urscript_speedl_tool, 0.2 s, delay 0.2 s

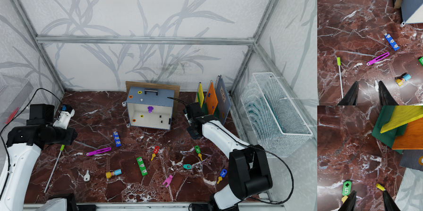R 224 775 506, 27 84 47, 80 -47 37, 37. L -352 663 402, 9 85 53, 98 1 -17, 31. Camera 902, 1 76 65, 100 -2 0

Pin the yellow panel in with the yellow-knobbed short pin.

speedl(in_tool([-0.080, 0.038, 0.039, 0.32, -0.18, -0.55]), a=5) # right
rq_move(152) # right
speedl(in_tool([0.000, 0.000, 0.000, 0.00, 0.00, 0.00]), a=5) # left
rq_move(171) # left
